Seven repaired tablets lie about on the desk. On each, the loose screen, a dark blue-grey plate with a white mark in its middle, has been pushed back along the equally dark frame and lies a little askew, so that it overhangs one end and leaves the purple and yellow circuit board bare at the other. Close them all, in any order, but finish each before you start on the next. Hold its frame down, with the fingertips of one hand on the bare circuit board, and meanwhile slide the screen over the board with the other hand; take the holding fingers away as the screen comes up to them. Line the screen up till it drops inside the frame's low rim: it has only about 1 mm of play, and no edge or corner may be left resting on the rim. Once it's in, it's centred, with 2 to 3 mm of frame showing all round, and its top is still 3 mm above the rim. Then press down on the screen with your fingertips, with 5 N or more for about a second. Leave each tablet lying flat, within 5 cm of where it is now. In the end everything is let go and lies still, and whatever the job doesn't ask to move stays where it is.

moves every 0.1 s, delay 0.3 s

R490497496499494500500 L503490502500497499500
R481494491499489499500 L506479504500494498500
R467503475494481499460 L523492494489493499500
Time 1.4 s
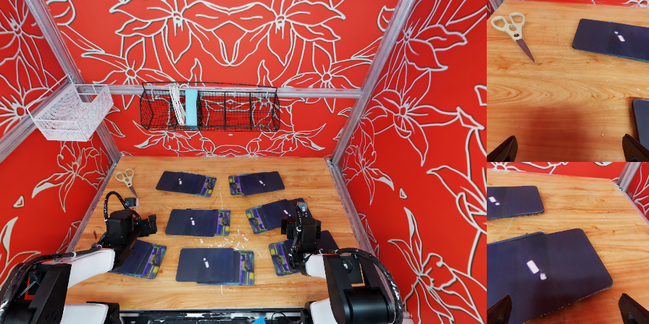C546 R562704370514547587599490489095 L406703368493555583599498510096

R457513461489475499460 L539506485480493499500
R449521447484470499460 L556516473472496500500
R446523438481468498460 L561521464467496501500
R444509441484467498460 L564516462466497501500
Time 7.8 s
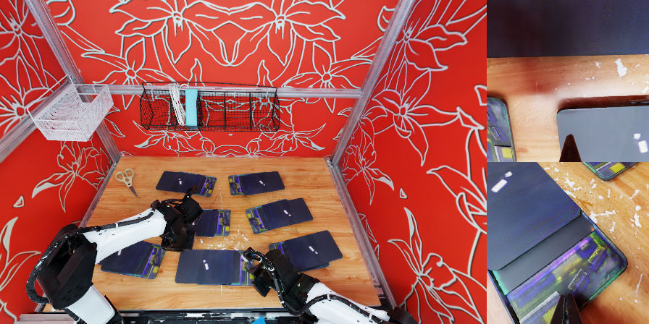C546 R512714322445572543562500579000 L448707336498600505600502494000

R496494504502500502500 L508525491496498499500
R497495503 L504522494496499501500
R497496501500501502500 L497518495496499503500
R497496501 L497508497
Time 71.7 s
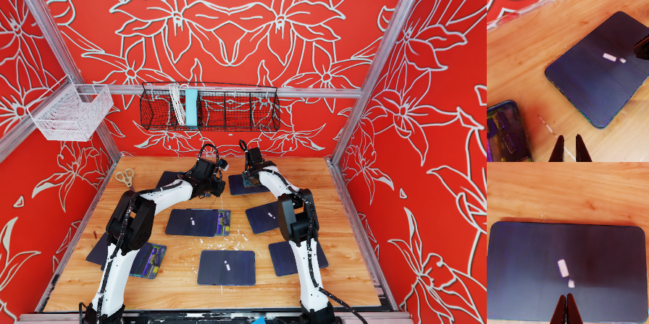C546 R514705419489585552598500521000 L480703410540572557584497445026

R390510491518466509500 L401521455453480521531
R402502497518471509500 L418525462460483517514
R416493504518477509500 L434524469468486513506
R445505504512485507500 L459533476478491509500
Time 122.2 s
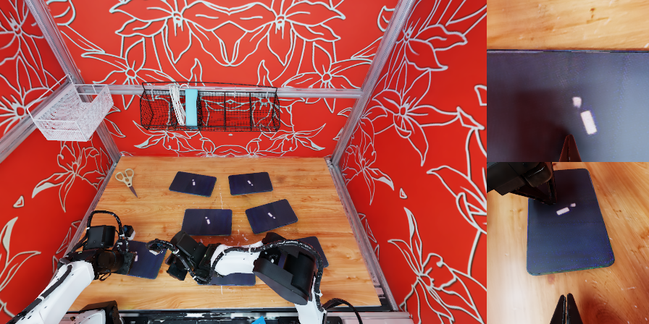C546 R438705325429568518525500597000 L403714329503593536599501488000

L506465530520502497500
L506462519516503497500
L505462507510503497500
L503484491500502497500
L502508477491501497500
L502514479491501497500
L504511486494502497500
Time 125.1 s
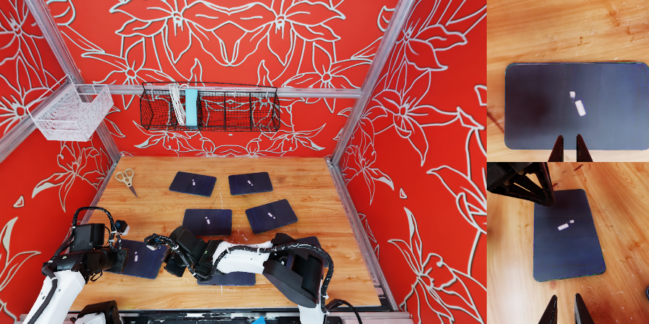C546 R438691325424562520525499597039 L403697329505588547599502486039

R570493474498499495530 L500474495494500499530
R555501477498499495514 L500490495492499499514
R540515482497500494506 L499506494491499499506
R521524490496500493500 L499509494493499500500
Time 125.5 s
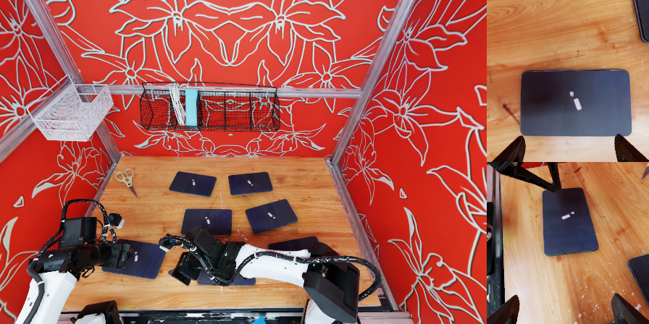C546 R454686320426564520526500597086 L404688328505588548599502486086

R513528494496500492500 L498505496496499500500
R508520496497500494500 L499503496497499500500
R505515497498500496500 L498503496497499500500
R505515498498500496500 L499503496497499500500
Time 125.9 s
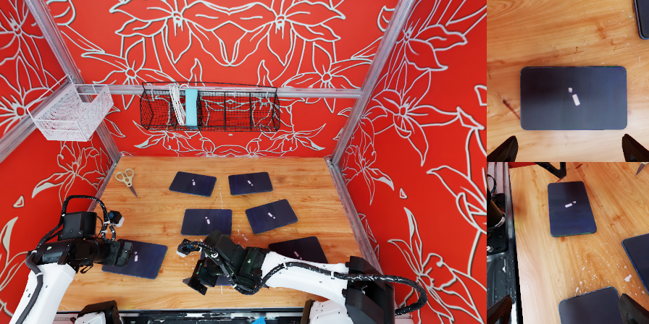C546 R465684315426564519525500597095 L404688328506590543599500486095

R505515498498500496500 L499503496497499500500
R504514498498500497500 L499502497
R503511499499500497500 L499501498
R501507499 L499501498
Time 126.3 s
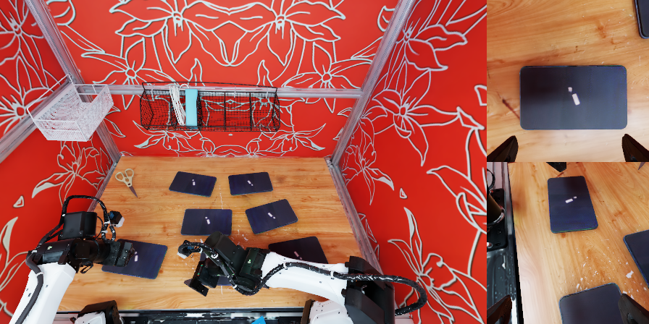C546 R465685315427566519525500597095 L404688328506591542599500486095

R500504500
hold
hold
hold
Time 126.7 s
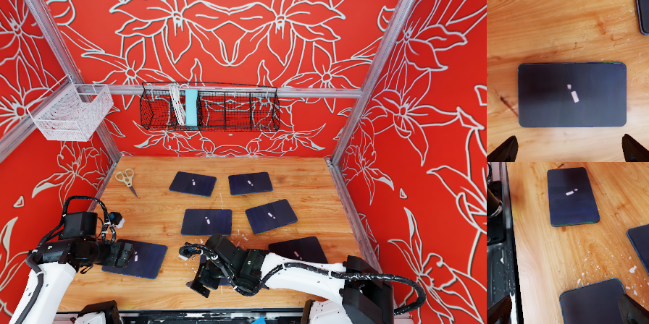C546 R466688314429568518525501597095 L404688327506591540599499486095

hold
hold
hold
hold
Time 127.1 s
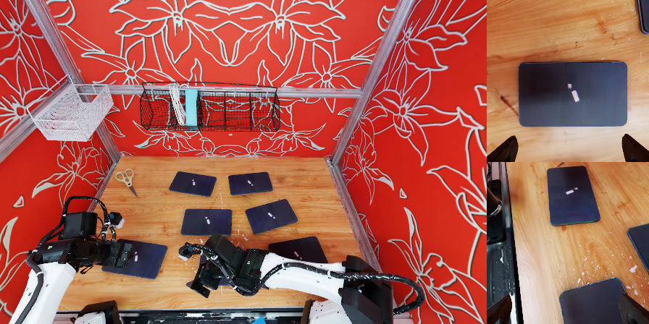C546 R466688314429568518525501597095 L404688327506591540599500486095

hold
hold
hold
hold
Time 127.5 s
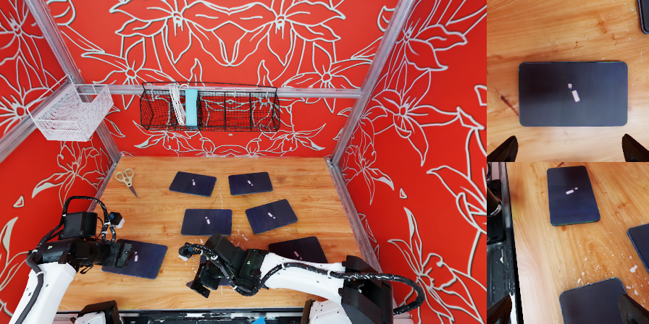C546 R466688314429568518525501597095 L404688327506591540599500486095

hold
hold
hold
hold
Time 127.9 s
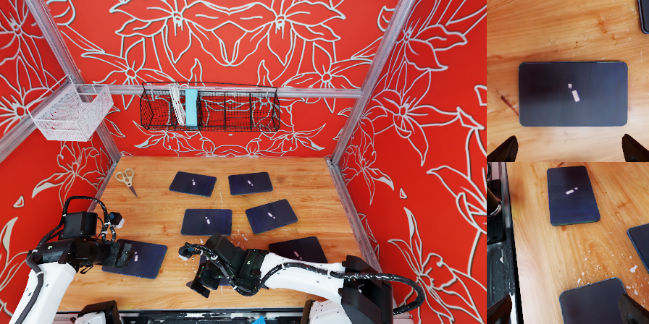C546 R466688314429568518525501597095 L404688327506591540599500486095

done
